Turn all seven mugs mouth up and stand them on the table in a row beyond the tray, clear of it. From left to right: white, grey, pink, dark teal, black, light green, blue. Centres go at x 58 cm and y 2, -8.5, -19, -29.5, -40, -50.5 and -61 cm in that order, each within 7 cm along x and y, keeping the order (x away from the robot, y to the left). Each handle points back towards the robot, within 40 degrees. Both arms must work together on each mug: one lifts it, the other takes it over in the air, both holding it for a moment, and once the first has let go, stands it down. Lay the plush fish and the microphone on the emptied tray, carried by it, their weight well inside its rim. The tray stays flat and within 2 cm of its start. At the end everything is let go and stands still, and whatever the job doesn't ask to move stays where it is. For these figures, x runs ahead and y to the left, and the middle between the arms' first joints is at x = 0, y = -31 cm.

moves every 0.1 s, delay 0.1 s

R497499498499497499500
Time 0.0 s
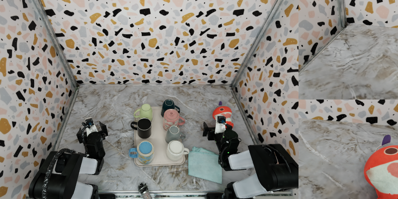C550 R592696372501525597599490501095 L427693363456521587590509543095

R495499497498494498500
R491498493496489497500
R489497491495485496500
R486498487493481496500
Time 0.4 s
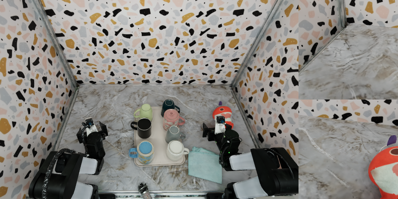C550 R590696371496527596599488507095 L427693363456521587590509543095

R482502485491478495500
R478505482489475494490
R476505482489473494490
R474502481489472494489
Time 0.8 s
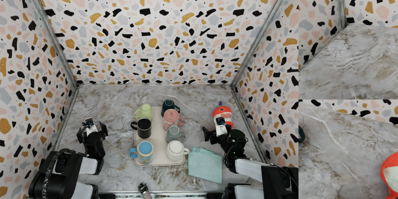C550 R586695365477535591594485530085 L427693363456521587590509543095

R473501479489471494494
R472502476488471494490
R473503474488471494493
R473504472487471494490
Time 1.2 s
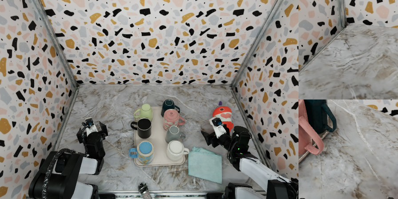C550 R579694360458545579582483554073 L427693363456521587590509543095

R473503470488471494494
R474501469488471495492
R474501468488470495495
R474501467488470496500
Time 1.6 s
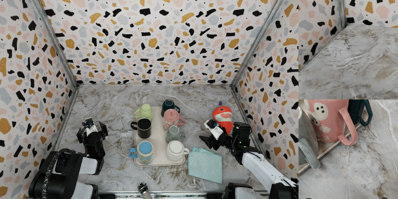C550 R573693354443555561564483575063 L427693363456521587590509543095

R473502466487470496500
R474502464487471496500
R475500466488472497500
R481500472490479499500
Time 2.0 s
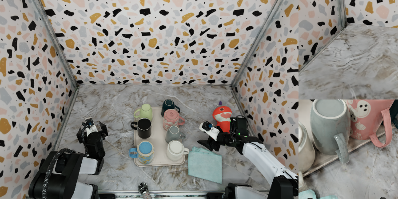C550 R567694348434565539541488590063 L427693363456521587590509543095

R484500474490482500500
R486499476491484500500
R486496479492485500500
R488495481493487501500
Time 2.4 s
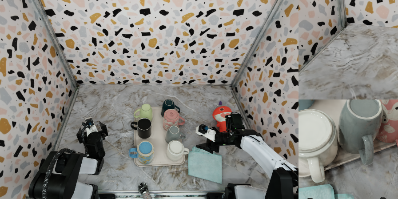C550 R564694343432569525527492596063 L427693363456521587590509543095

R489495482493488501500
R489496482492489501500
R489496483492489501500
R490496483492489501500
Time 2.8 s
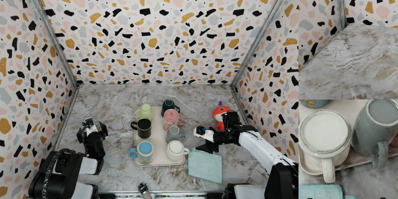C550 R562694340431571515516494598063 L427693363456521587590509543095

R492496486493492502500
R494496487494495502500
R496496489495497503500
R496496491495498503500
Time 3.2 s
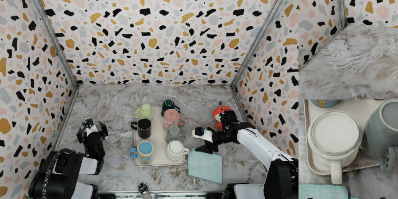C550 R561694339431572511511496599063 L427693363456521587590509543095

R496495491495498503500
R496495492495498503500
R496496493496499503500
R497497495497499502500
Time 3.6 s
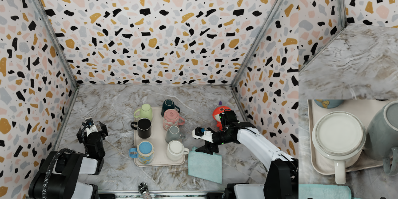C550 R561693338430571508510499599063 L427693363456521587590509543095

R498498496
R498499498
hold
hold
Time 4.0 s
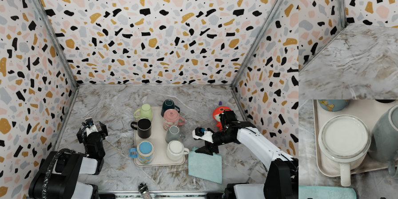C550 R560693337430571506509501600063 L427693363456521587590509543095

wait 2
R497510501
R494521500501500501500
R490530499
R489536498
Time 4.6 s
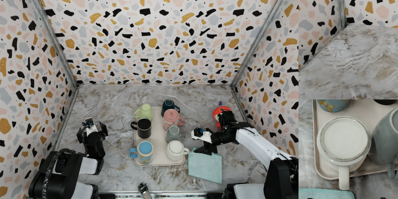C550 R558697336429570505508500600063 L427693363456521587590509543095

R492525501
R492521505502503501500
R493519506502503500500
R492522503
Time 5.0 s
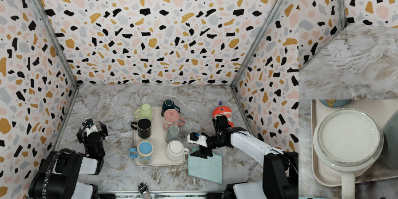C550 R555703336428570505507500600063 L427693363456521587590509543095

R495517502
R497515503
R498514502
R498516501
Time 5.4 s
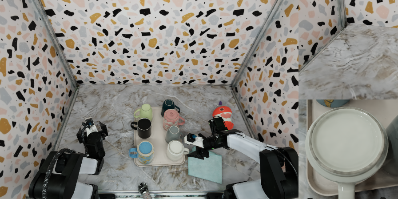C550 R552707337428569506507499600063 L427693363456521587590509543095

R498516500
R499516500
R499516500500502498500
R500515500500503498500
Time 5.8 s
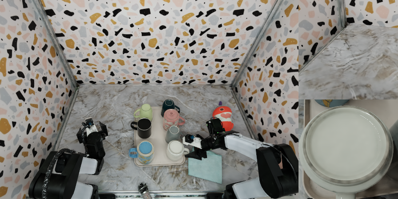C550 R551709337427568505507500600063 L427693363456521587590509543095

R502512500500503498500
R503509500500503498500
R504508500500502497500
R504508499499502497500
